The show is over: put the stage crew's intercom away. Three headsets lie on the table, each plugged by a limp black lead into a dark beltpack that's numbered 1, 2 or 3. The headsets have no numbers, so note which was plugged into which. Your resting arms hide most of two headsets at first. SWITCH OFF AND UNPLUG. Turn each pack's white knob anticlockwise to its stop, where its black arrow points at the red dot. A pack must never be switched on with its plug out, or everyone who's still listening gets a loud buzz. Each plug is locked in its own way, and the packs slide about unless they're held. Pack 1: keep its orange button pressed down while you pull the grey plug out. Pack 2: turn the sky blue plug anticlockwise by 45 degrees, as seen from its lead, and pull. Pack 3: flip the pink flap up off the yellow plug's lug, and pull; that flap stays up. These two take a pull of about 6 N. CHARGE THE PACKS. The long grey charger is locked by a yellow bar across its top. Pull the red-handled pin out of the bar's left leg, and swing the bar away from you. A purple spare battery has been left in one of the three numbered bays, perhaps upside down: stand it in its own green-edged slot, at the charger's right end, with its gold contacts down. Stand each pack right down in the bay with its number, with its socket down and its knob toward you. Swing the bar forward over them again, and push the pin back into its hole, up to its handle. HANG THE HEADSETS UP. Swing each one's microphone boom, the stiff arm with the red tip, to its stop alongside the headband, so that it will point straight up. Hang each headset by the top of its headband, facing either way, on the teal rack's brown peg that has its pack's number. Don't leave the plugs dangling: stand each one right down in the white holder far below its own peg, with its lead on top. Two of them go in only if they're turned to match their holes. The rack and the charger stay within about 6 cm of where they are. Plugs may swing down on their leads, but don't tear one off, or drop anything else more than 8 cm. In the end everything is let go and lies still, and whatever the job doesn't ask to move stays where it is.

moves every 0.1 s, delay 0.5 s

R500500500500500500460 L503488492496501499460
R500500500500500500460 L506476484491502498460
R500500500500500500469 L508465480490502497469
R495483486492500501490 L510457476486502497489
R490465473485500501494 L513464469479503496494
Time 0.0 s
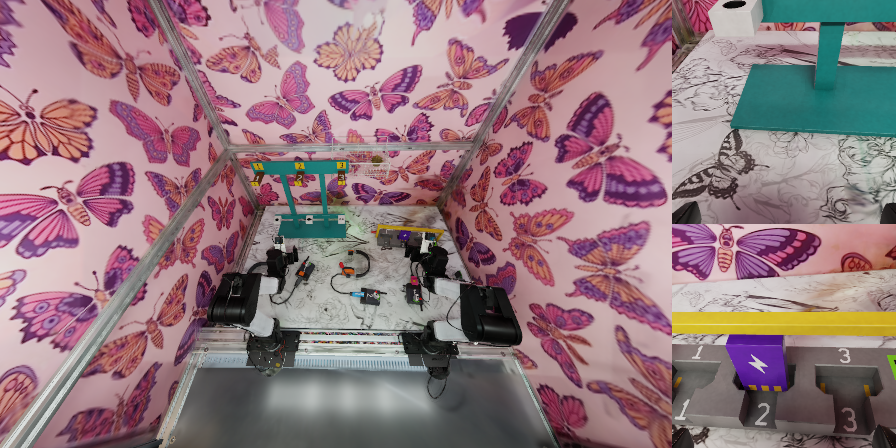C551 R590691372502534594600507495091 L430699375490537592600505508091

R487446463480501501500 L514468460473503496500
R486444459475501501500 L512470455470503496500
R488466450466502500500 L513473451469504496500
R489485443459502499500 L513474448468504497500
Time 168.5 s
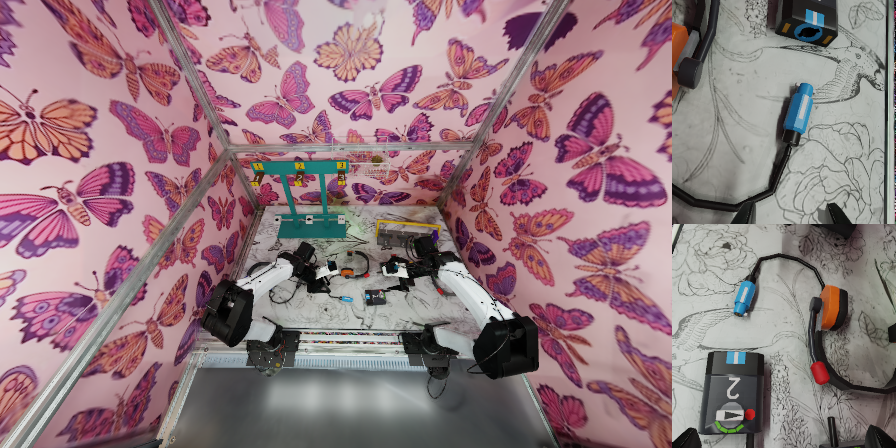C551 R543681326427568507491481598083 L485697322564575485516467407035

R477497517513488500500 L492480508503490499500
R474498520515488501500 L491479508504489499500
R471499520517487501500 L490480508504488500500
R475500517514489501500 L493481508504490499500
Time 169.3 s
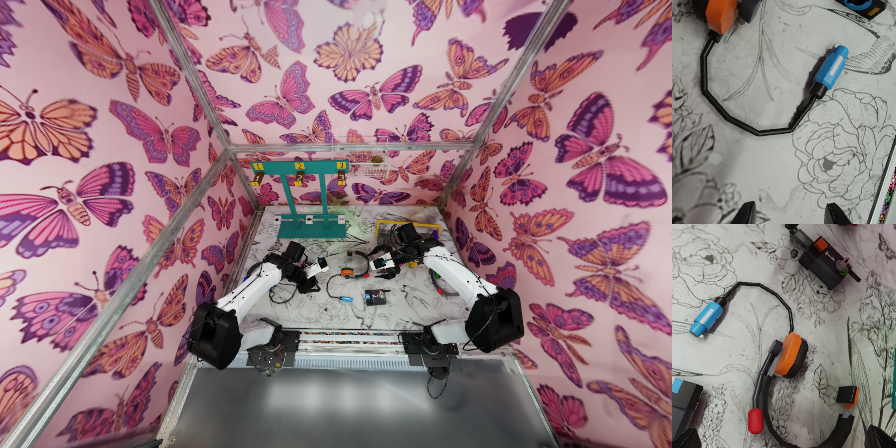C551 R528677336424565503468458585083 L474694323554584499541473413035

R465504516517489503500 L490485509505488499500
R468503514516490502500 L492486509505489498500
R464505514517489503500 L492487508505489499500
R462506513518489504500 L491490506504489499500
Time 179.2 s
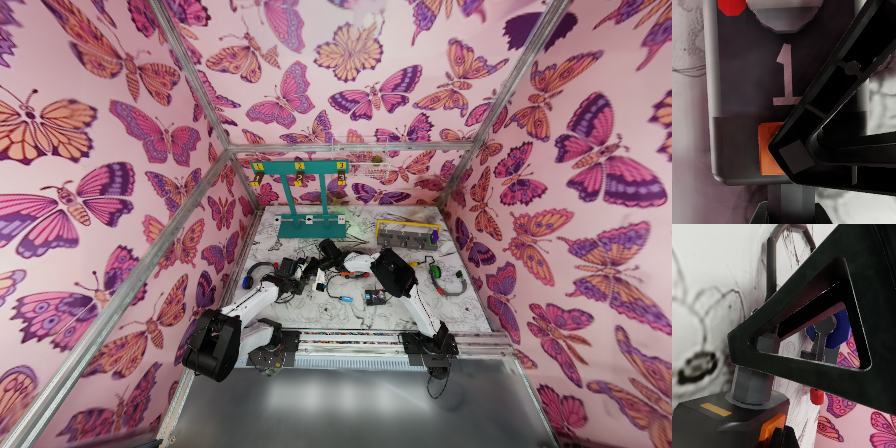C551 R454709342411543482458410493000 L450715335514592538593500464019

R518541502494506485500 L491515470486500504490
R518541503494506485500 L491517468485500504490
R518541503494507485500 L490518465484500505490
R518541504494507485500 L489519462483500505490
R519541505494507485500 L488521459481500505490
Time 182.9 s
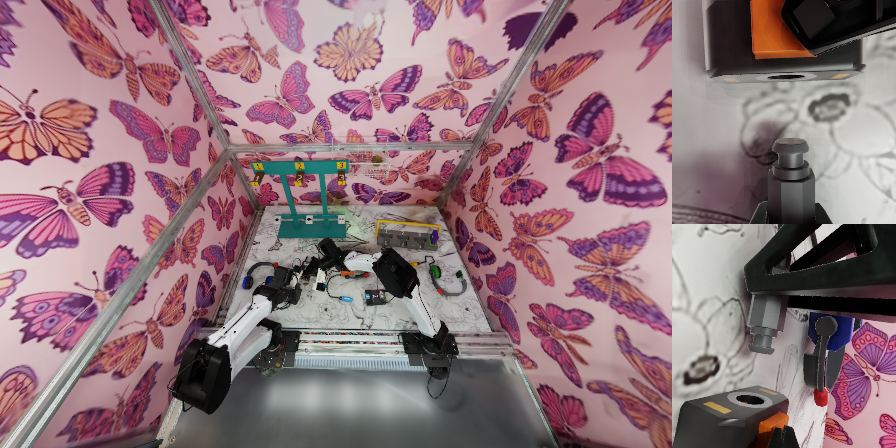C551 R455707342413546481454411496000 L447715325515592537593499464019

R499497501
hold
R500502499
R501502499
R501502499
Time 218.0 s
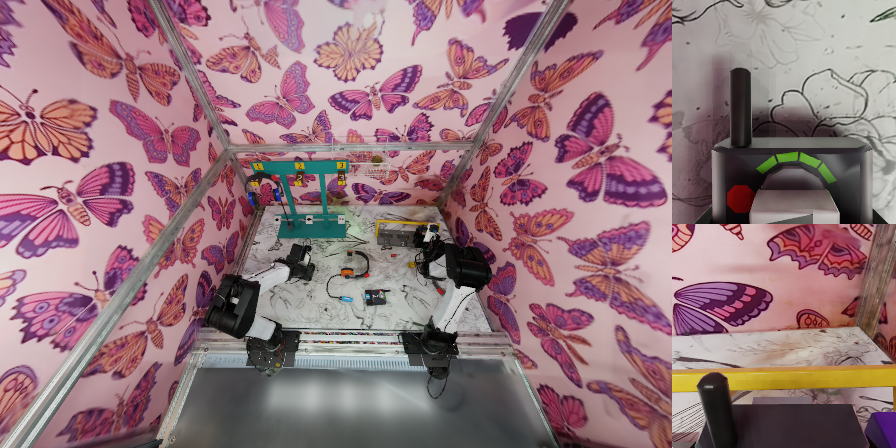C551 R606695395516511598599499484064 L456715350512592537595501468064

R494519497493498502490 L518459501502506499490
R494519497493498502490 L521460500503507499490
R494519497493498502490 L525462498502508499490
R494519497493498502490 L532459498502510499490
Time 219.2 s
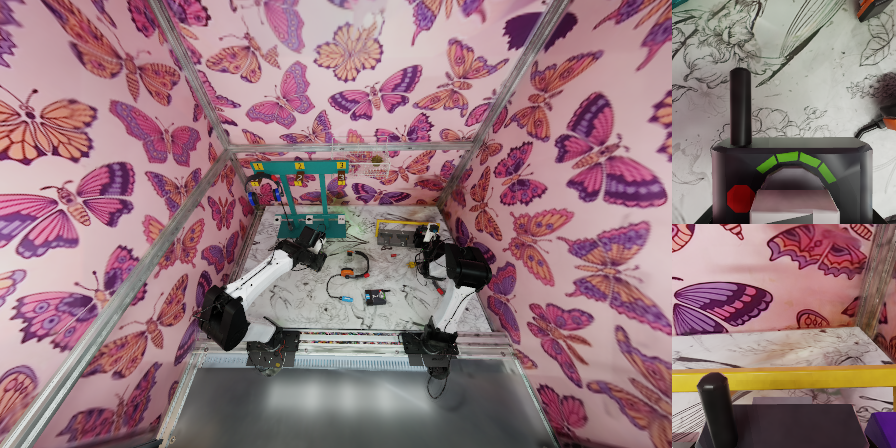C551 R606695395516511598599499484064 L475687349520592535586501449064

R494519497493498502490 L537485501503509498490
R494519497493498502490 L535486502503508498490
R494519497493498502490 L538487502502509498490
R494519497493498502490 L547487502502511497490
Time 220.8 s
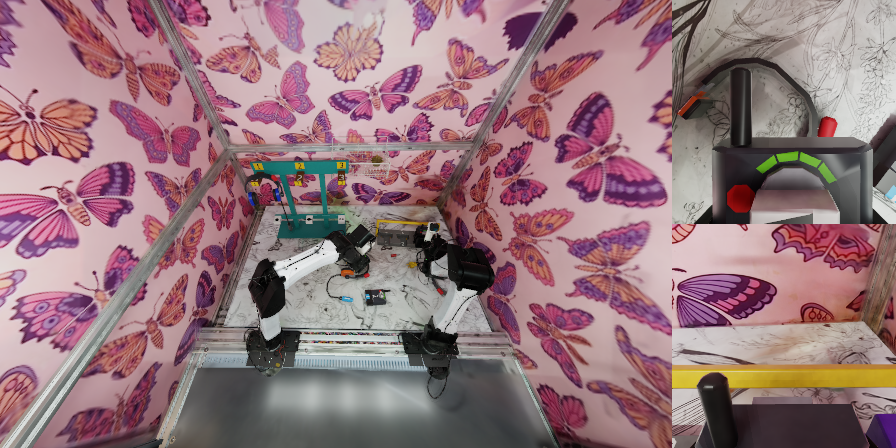C551 R606695395513515598599499487064 L521683346530592525563501422064

R493528487489504503490 L538499498502506497490
R494529487489504503490 L534505496501506497490
R494530487489503504490 L534509499501505497490
R494531487489503504490 L540513501502506496490
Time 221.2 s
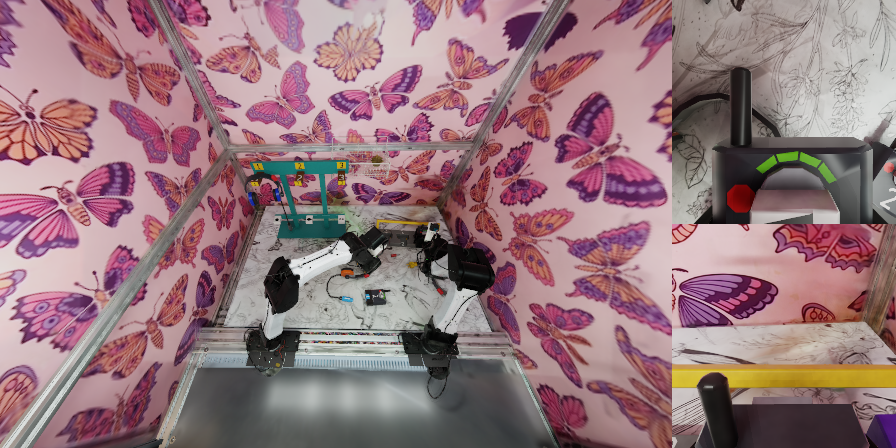C551 R606695395513515598599499487064 L532685346532592524558501418064

R494531488489502504490 L534509500502505496490
R495530488490500504490 L531513499502505496490
R495530489491498504490 L531514501502504495490
R495529489491497503490 L534518504503504493490
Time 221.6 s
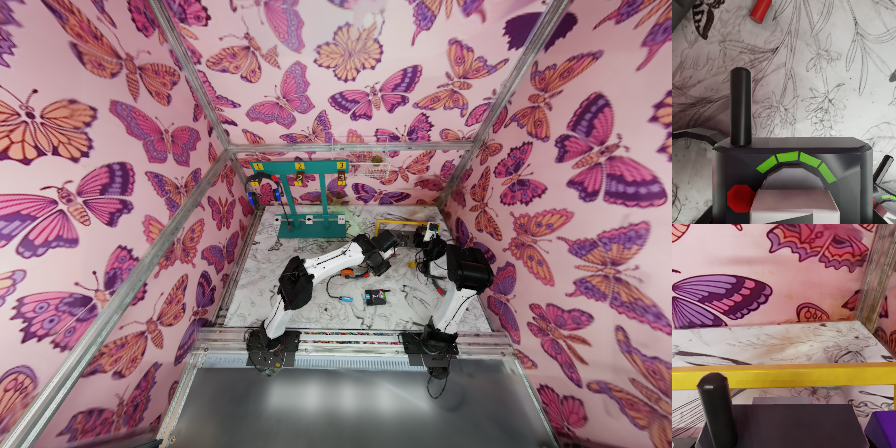C551 R606695395517515597599498483064 L542690344533592522554501416064

R494529490491497503490 L530514503503504494490
R494528491491496503490 L527513502502503494490
R494527493492496503490 L525510502503503494490
R494526493492495503490 L524509503503503493490
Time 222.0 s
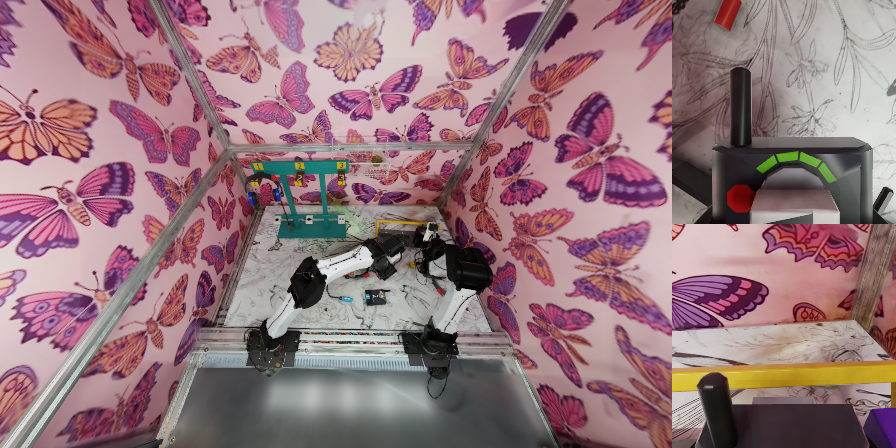C551 R606695395518514597598498482064 L549699343531593520551501414064

R494525494492496503490 L523507502503503493490
R494525494492496503490 L519503502502503494490
R494524495492497503490 L515504501502502495490
R494523495492497503490 L512506500501502496490
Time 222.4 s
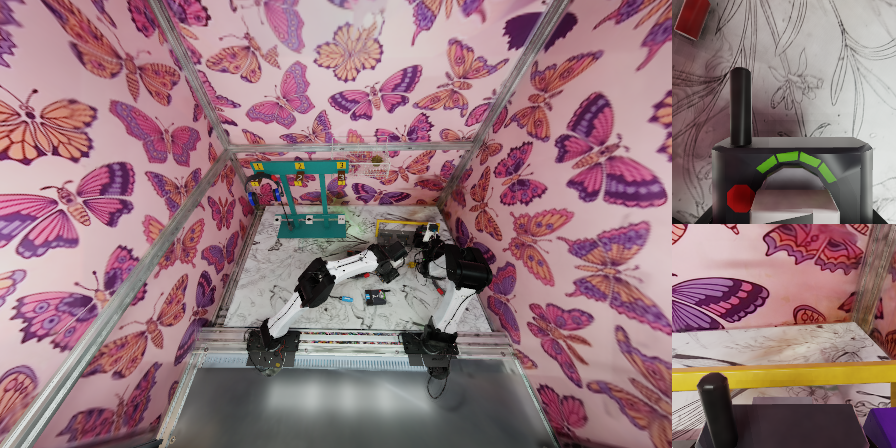C551 R606695395518513598598498482064 L553708343532593519549501413064

R494522495493497503490 L511507499501502496490
R494522496493497503490 L510508499501502497490
R494521496493497503490 L510509498501502497490
R494520497493497503490 L510509499501502497490
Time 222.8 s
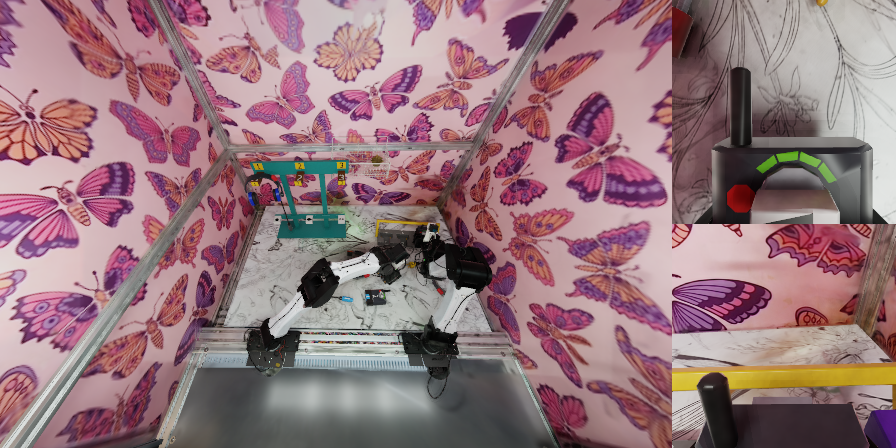C551 R606695395517512598599498483064 L556711344534592521549501413064

R494520497493497503490 L510507498501502497490
R494519497493497503490 L510504499500502497490
R494520497493497503490 L510501499500502497490
R494520497493497503490 L509499499501502497490
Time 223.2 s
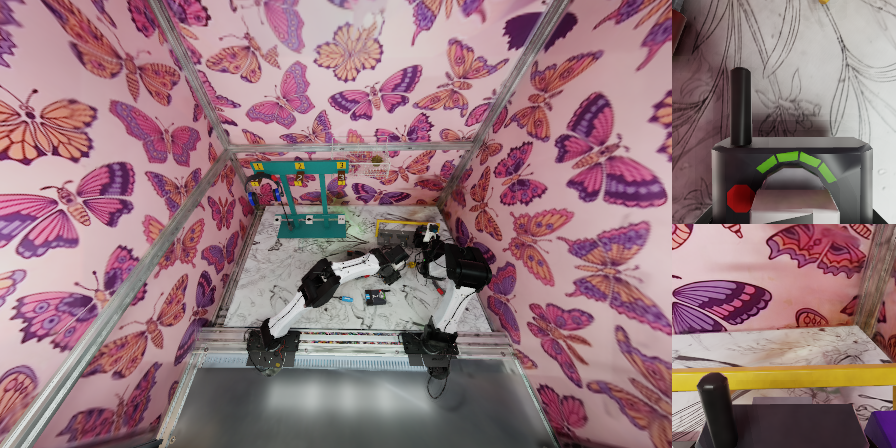C551 R606695395517511598599498483064 L557713344535591521549501413064

R494520497493497503490 L509498499501502497490
R494520497493497503490 L509497499501502497490
R494520497493497503490 L508498499501502497490
R494520497493497503490 L506498499
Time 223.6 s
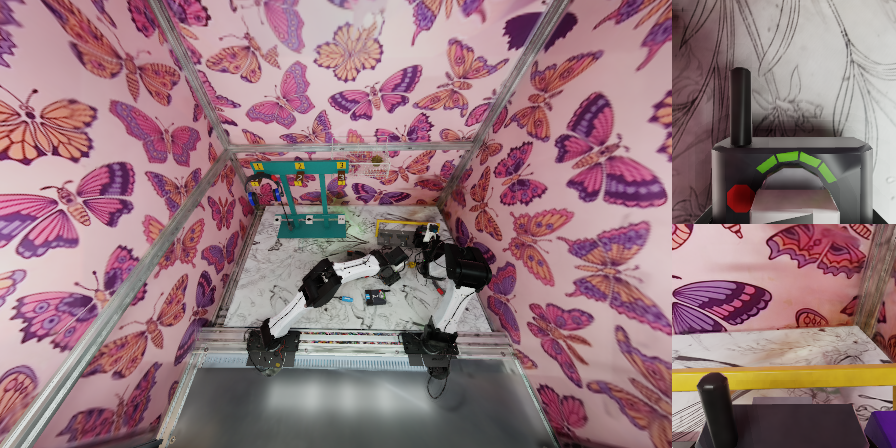C551 R606695395517511598599498483064 L557716344534592521549501413064

R494520497493497503490 L505498500
R494520497493497503490 L502499500
R494519497493497503490
R494520496493497503490
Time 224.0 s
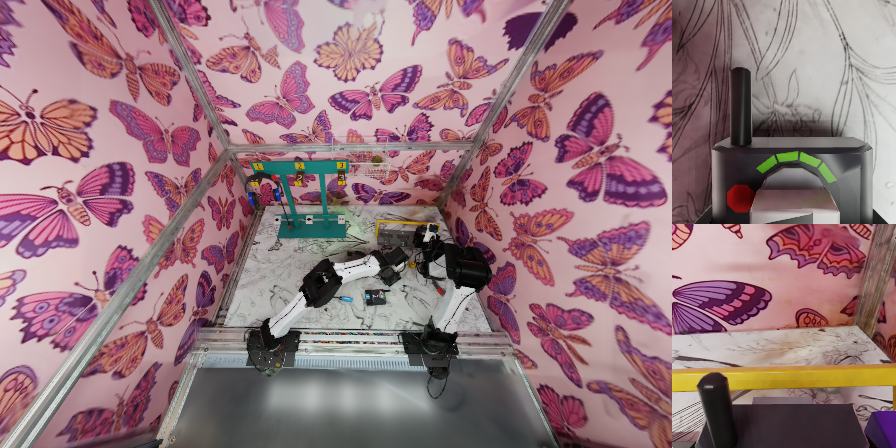C551 R606695395517511598599498483064 L558716344536591521548501412064

R494520496493497503490
R494520496493497503490
R500500500500500500490 L500500500
hold
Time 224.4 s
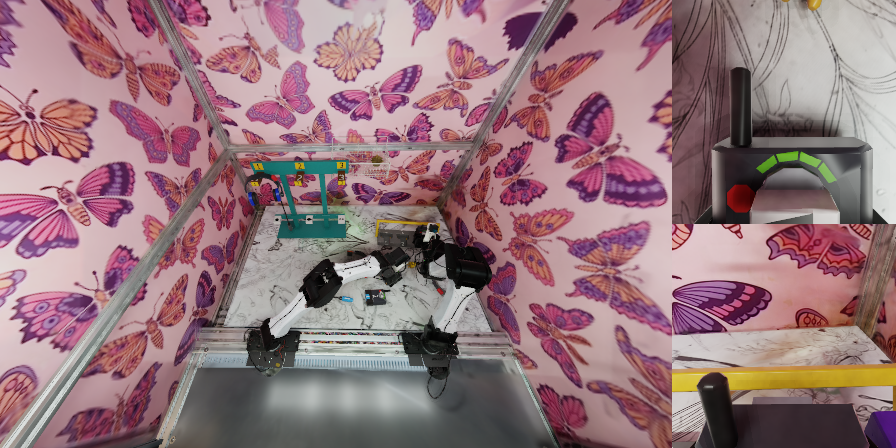C551 R606695395517511598599498483064 L559715344537590521548501412064

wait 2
L500500500500500500522
L500500500500500500522
L500500500500500500517
L498501499
L498501499
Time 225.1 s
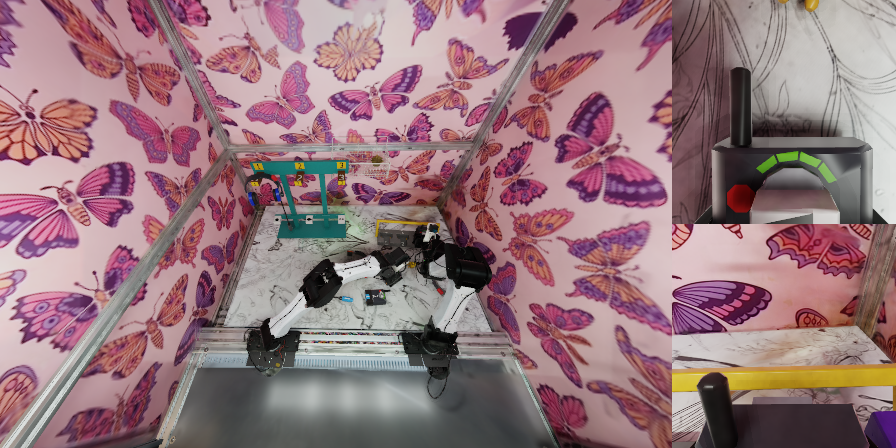C551 R606695395517511598599498483064 L559715344538590521547501412064

L498501499
R500488502504500499490 L498501499
R500476503509500499490 L498501499
R500468504512500498490 L498501499
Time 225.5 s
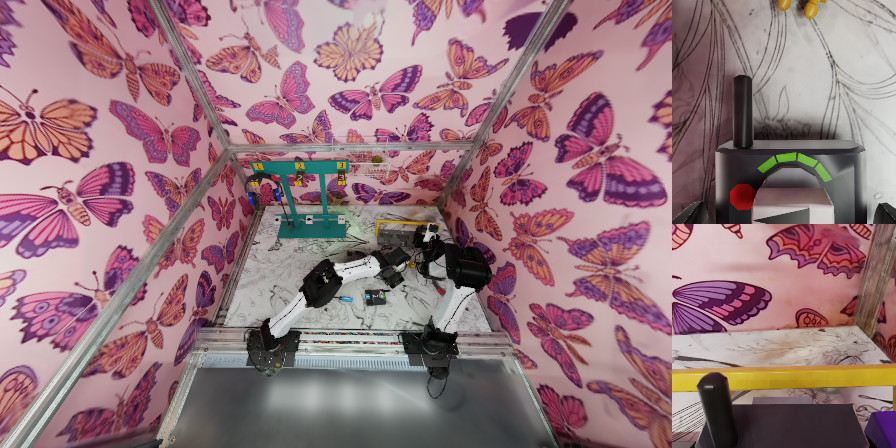C551 R606695395517511598599498483064 L560715344538590521547501412084

R500460505515500497490 L498501499
R500460505515500498490 L492488495
R500459504514500498490 L486475490499501501500
R500458504514500498490 L481462486499502501500
R500459504514500498490 L486461489
R500460504513500498490 L485456486501506498500
R500462504511500498490 L481462480501510499500
R500464503510500498490 L475465473500513501500
R500467502507500499490 L473466469500517501500
R500471501505500499490 L473468467500520500500
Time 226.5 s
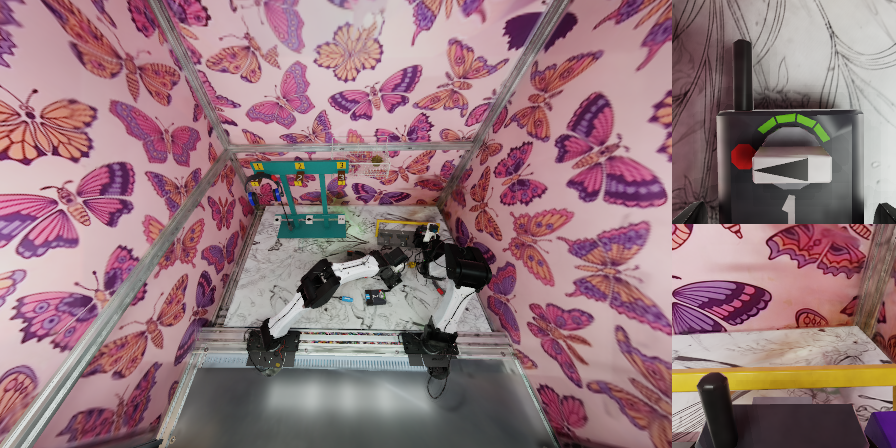C551 R606695395517511598599498483064 L556710342536591520547501412084

R500472501504500499490 L476475470500518500500
R500475500504500499490 L476487469500519499500
R500478500503500499490 L477497469500520499500
R499479499504500499490 L478502471500519498500
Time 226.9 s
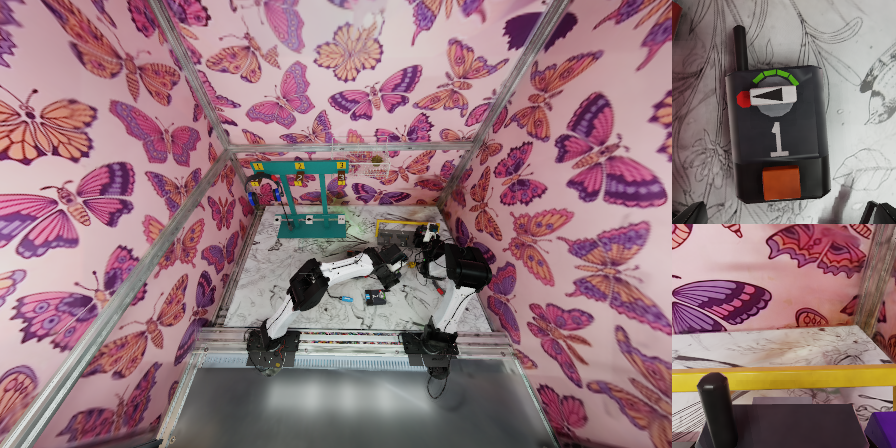C551 R606695395517512598599498483064 L550701336538591516537501407084

R499479499504500499490 L487500477501516496500
R500479499505500499490 L493497483502513494500
R500479499505500499490 L496496486502511494500
R499479499506500499490 L498495489502510494500
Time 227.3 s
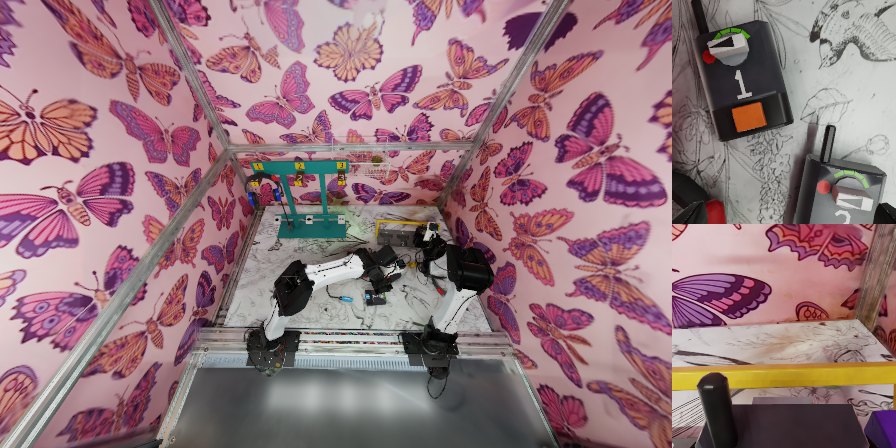C551 R606695395517516597599499483064 L540698327538592508520500402084

R499478499506500499490 L499494491502508495500
R499479499506500499490 L499494492502507495500
R499479500506500499490 L498494492501506495500
R500480502507499499490 L498494491501506495500
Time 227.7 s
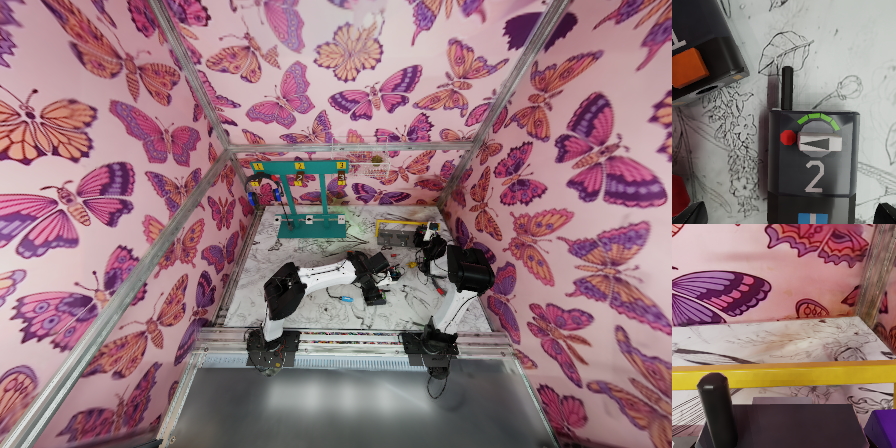C551 R606695395517517597599499483064 L535702321538593502507499400084

R500480503507499499490 L498494492501505495500
R499481503507499498490 L499493493501504496500
R499481503507499499490 L501492495501503496500
R500481503507499499490 L502491497500502496500
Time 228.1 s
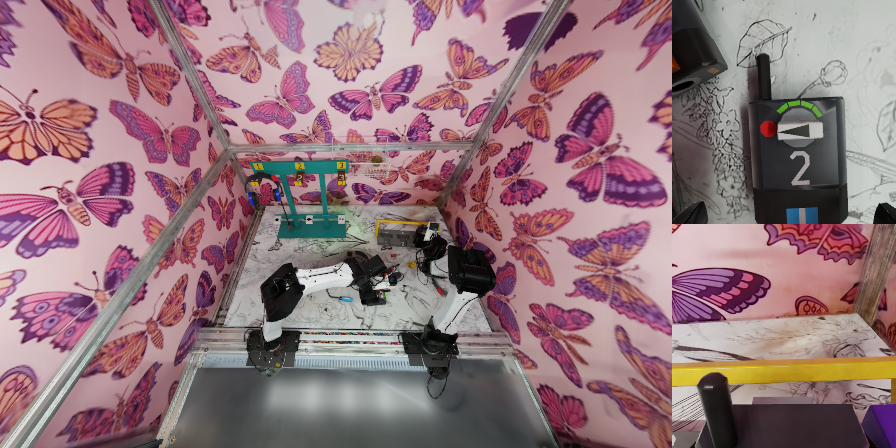C551 R606695394517519597599499483064 L533703319539592500500500400084

R499483503507499499490 L502491497500502496500
R499485503506499499490 L501491497500501496500
R498490503504499499490 L501491498500501497500
R498494502 L501492498500500497500
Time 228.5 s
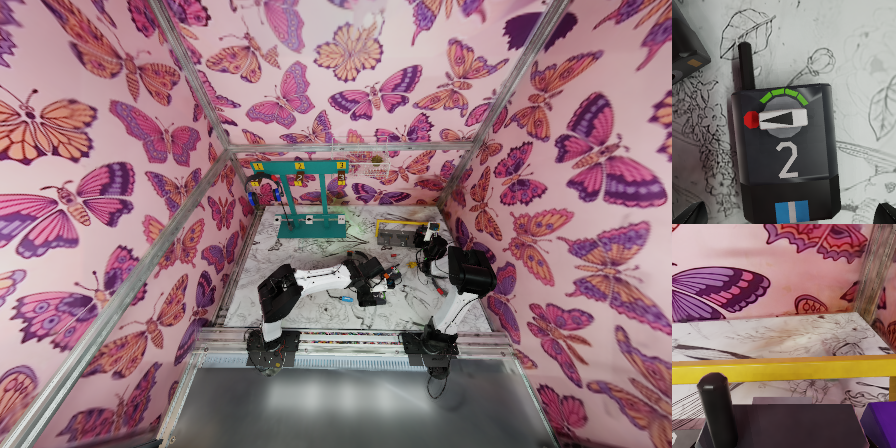C551 R606695394517519597599499483064 L532704317539592499496500400084

R498497502 L501495499
R498498502
R499499502
hold
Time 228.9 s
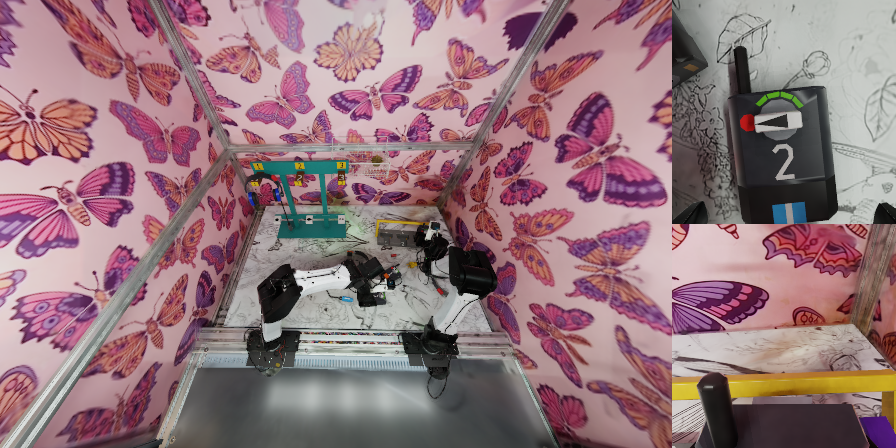C551 R607691394518514597598499482064 L532703317541591498495500400084

hold
hold
hold
hold
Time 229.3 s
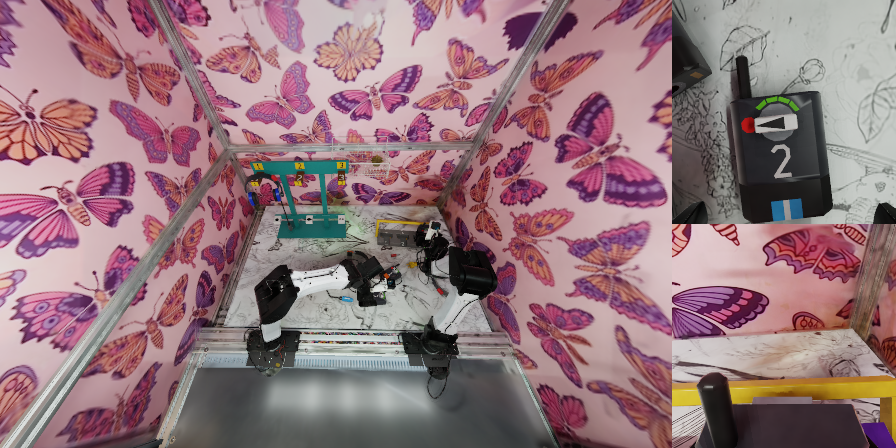C551 R607691394518514598598499482064 L533702316543590498495500400084

hold
hold
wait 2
R499501497496499502490 L505511502500496501500
R498501495492499504490 L509520503500493501500
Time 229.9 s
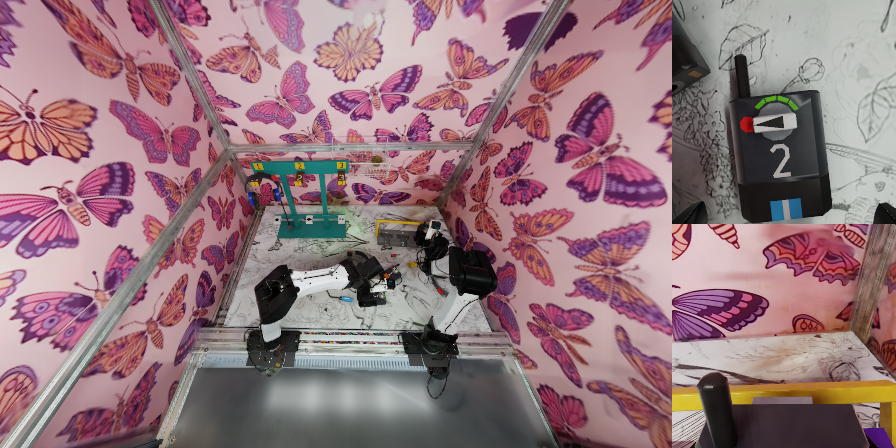C551 R607690395518513598598499482064 L532702316543590498495500400084

R497500494490498505490 L511527503501491501500
R496502494490498505490 L509532505501491503500
R497508496491499505490 L505528506501492504500
R498514495489499506490 L506523507501494503500
R498514494489499506490 L505520507501495502500
R498509494490499506490 L505521505501497502500
R499505495492499506490 L504521504501498503500
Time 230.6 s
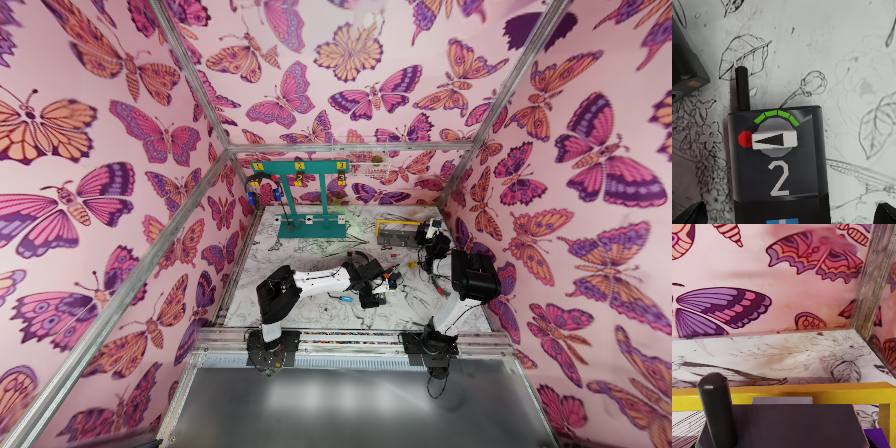C551 R606686394516517597599499484064 L535706315544590500500500400084

R500505495492500506490 L503521504501498503500
R500506495492500506490 L503521503501498503500
R499507495491500505490 L503521504501498503500
R499507496493500505490 L501518503501498503500
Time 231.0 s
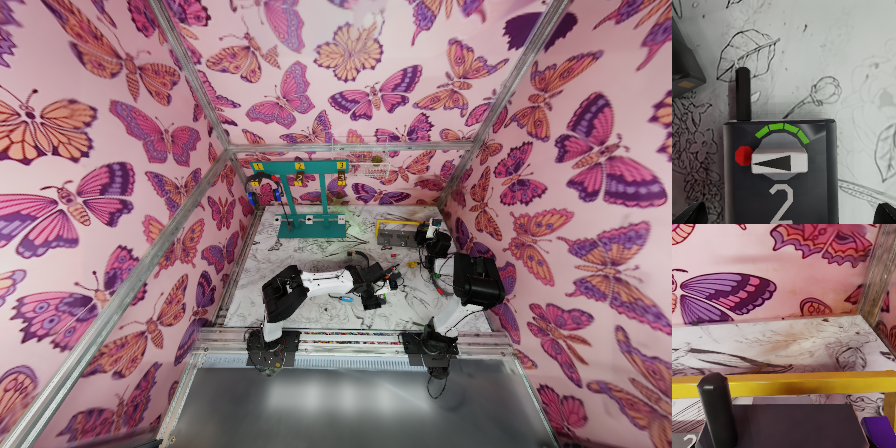C551 R605688392514525596599501486064 L537709317544590502504500400084

R500506497495500504490 L499516503501499504500
R500507497496500503490 L498514503501499504500
R501506498497500503490 L498514503501499504500
R501504498498501503490 L498513503501499504500
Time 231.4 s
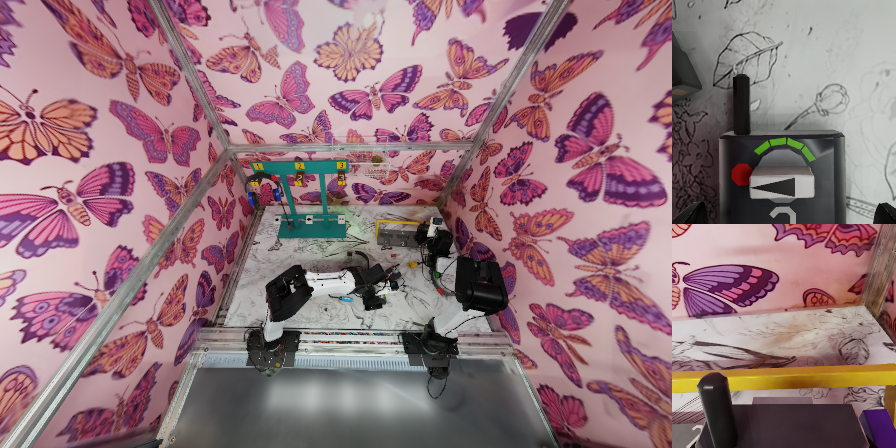C551 R605688392512531594599503486064 L539712317544590502505500400084

R501502499 L498513503501499503500
L499510502501499503500
L500505502
hold
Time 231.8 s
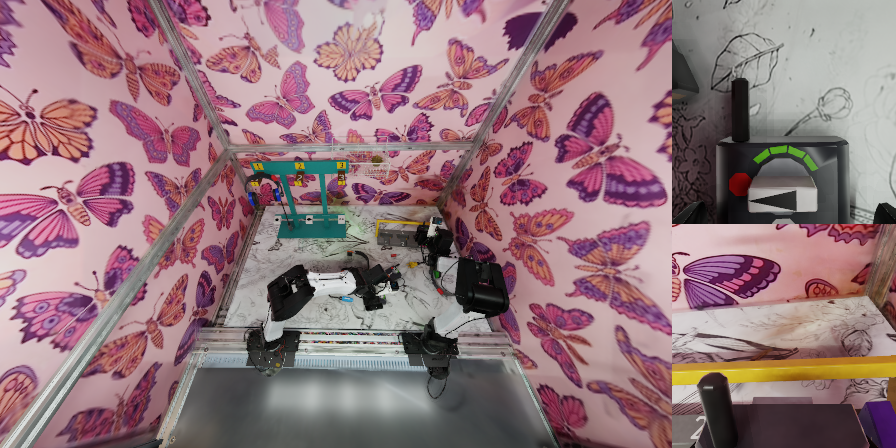C551 R604689391511534593599504487064 L539712317544590502505500400084

R500498500
L501499501
L502498500
L502498500
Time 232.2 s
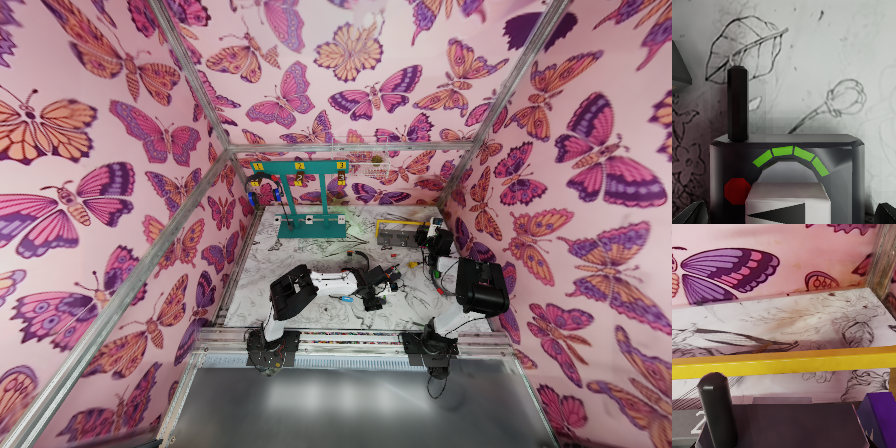C551 R605690391511536593599506486064 L538716317541591503506501400084

L502498500
L502499500
L502499500
L501499500
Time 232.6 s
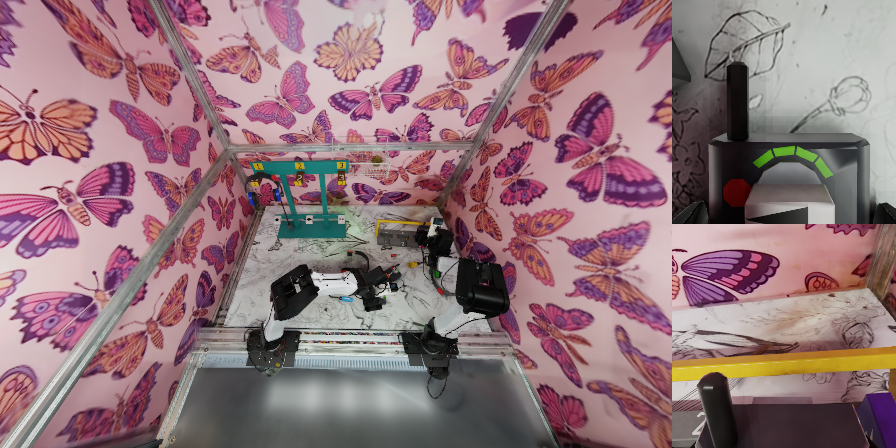C551 R605689391511535593599506486064 L538716317541591503506501400084

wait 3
L500499500500500500465
L500499500500500500465
L500499500500500500481
L500500500500500500486
L500500500500500500486
L500499500500500500486
hold
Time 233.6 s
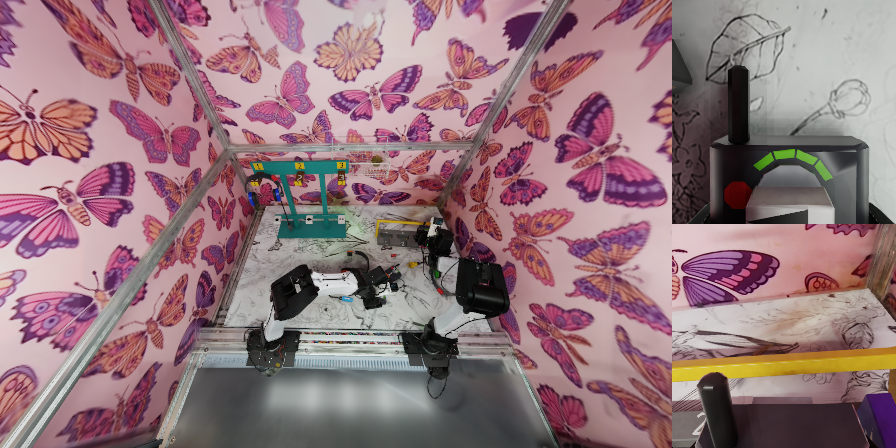C551 R605689391511535593599506486064 L538716317541591504506501400064

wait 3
L498485500500497500490
L497470500500493500490
L497467500500493499490
R502499502509499499490 L496469501501487497490
R504499503517498497490 L493474503501482496490
R502506508517498497490 L490481503501477497490
R500517511512498498490 L486489502501475498490
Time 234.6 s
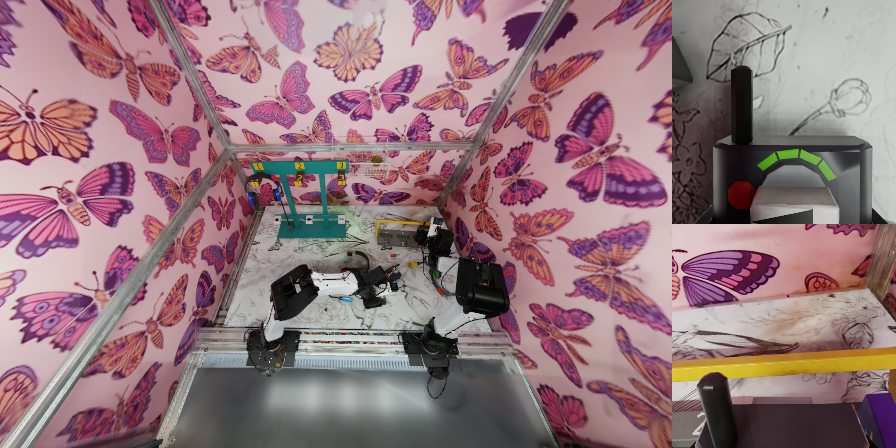C551 R605689391511535593599506486064 L537715317539592504508500400064

R497516510507498499490 L486499503501475498490
R497510507506499499490 L488503504502477498490
R498505504505499499490 L493501506503482496490
R499505503503499499490 L498499507503488495490
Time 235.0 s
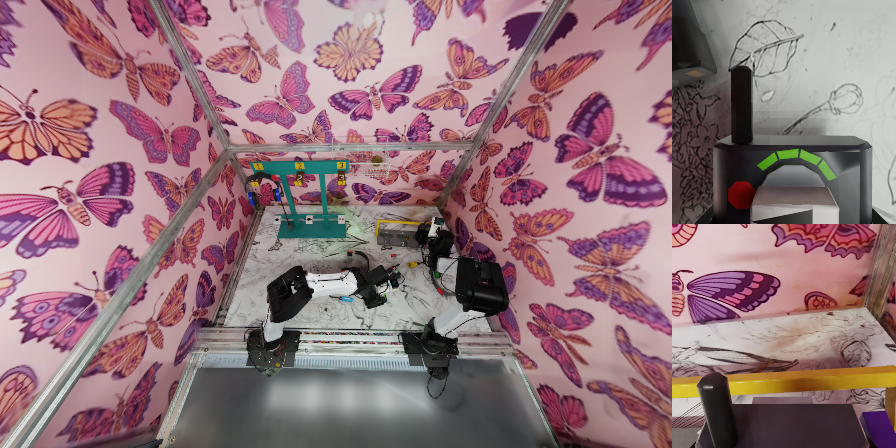C551 R606688392512524596599506486064 L537710317539592508522500402064

R498508502 L501498507504493495490
R498510501 L502498506504496495490
R498512501 L502500505503497496490
R498513501 L501503504503498497490
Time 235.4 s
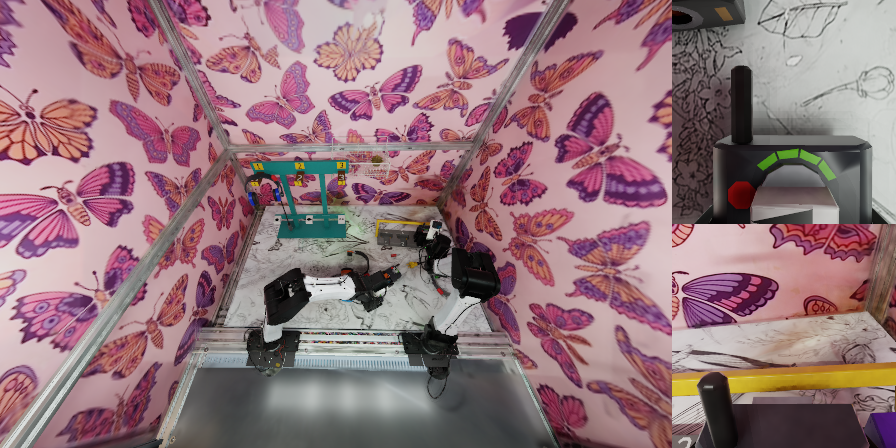C551 R606692394512519597599505487064 L532713316533593515542500409064

R498513501 L500505504503498498490
R498513501 L499505503503499498490
R498512501 L498505503
R498511501 L498504503
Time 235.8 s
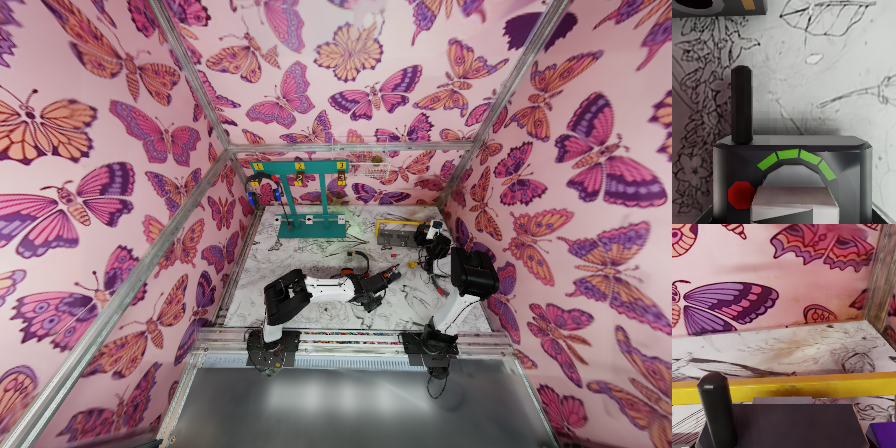C551 R606691395512517598599505487064 L532714317535592518546500411064

R498511501 L499503503
R498510501 L499502503
R498509500 L498503502
R498504500 L498502502
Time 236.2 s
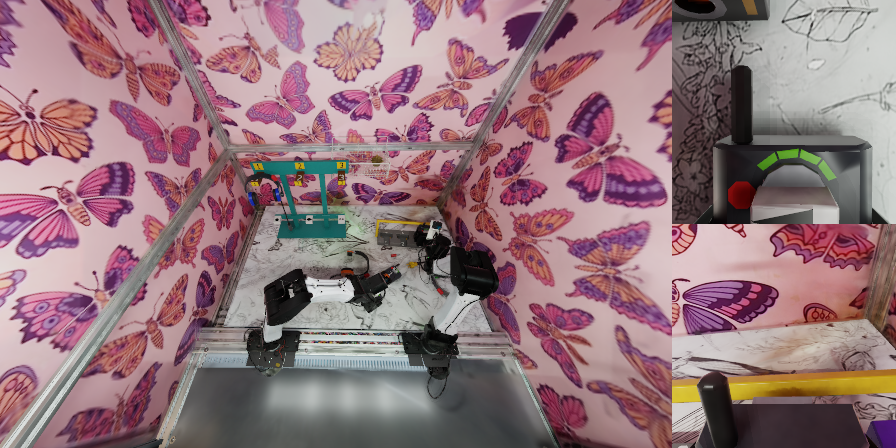C551 R606692395512517598599505487064 L533715317536591518547500412064

L499500502
hold
hold
hold
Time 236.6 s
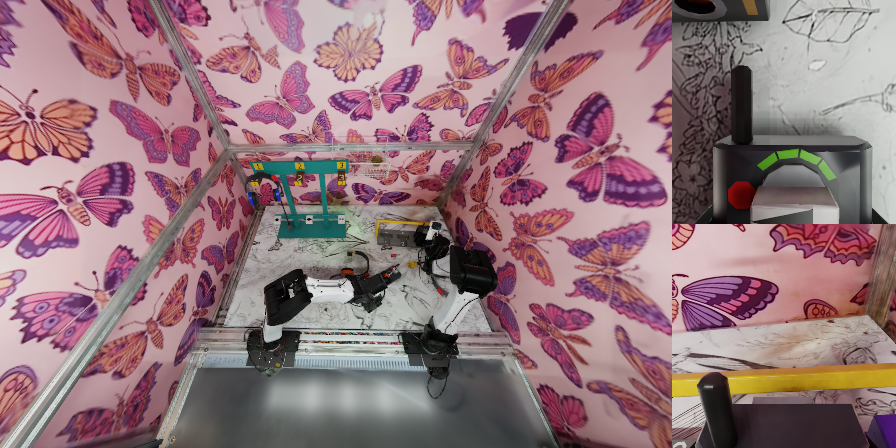C551 R606695395512519598599505487064 L533716317537591519547500412064

hold
L498500500499500501522
L498500500499500501522
L498500499499500501517
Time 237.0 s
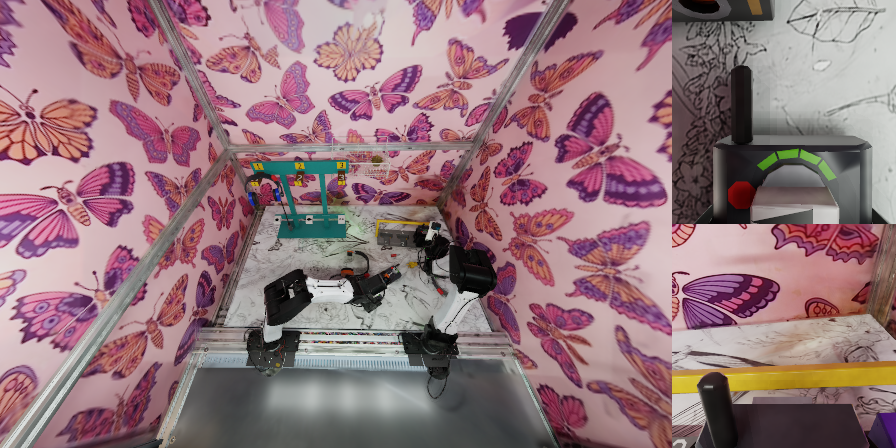C551 R606694395511518598599505488064 L533716318537591521547501412064

L499500499
hold
hold
L499500498
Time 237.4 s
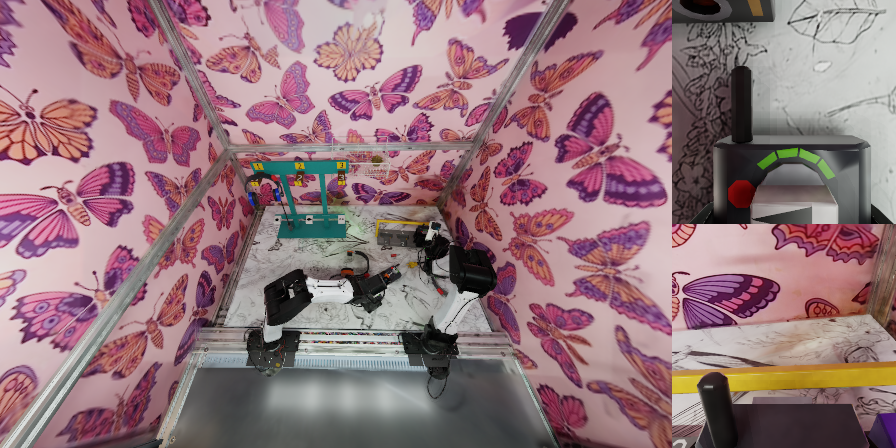C551 R606694395511518598599505488064 L533716318537591521547501412084

hold
hold
hold
L494486499500499499500
L488472498
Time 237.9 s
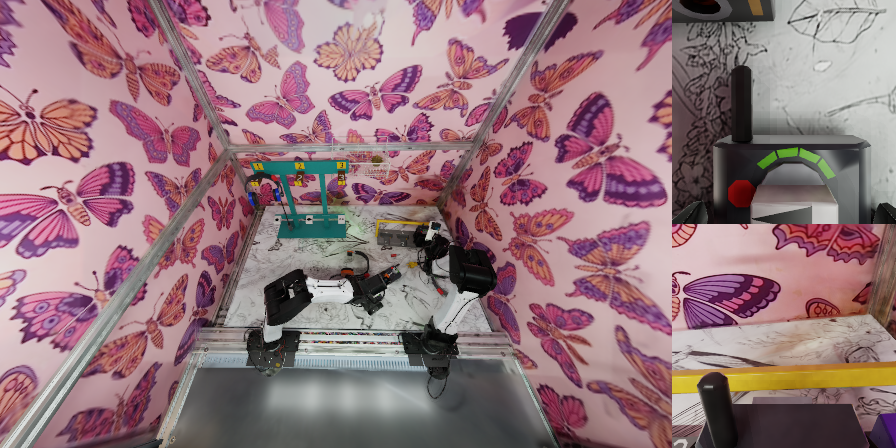C551 R606694395511518598599505488064 L533716318537591521547501412085

L482459497501498497500
L486465497501498497500
L478475505501496497500
L469485512501493498500
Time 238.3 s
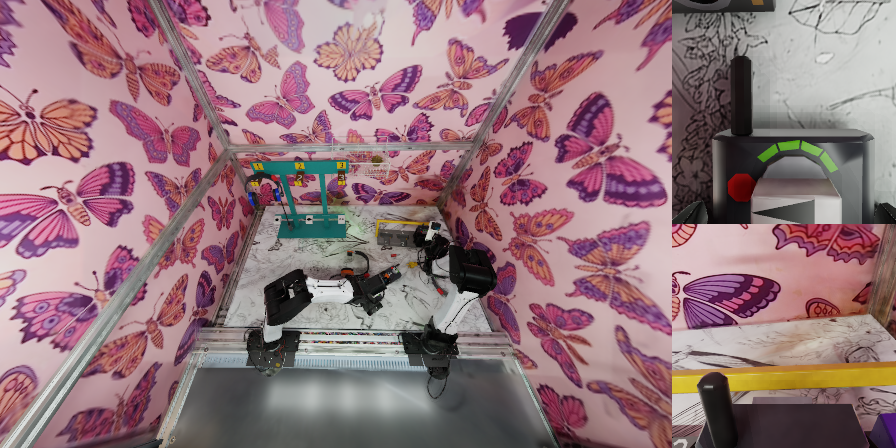C551 R606694395511518598599505488064 L532716317535591520547501412085

L461485518502491496500
L472485514502493496500
L476486517504493494500
L474491521505492493500
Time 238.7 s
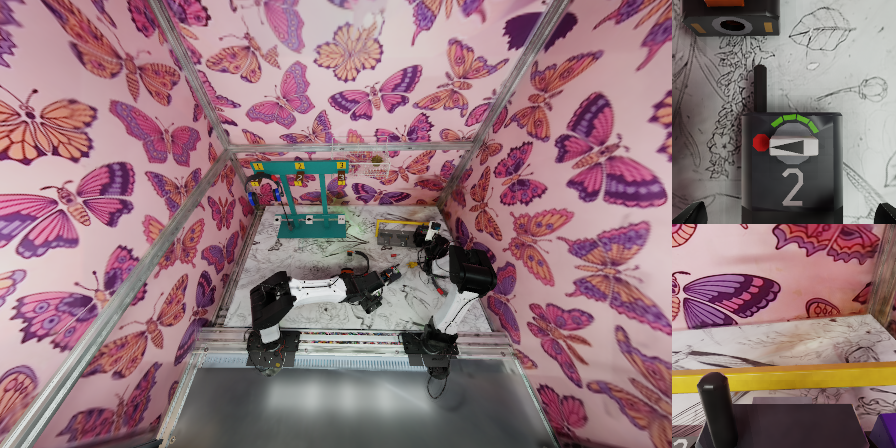C551 R606694395511518598599505488064 L529703317540589522547500412085

L465493526505490492500
L476491522505492492500
L481488523507493491500
L480490525508492490500
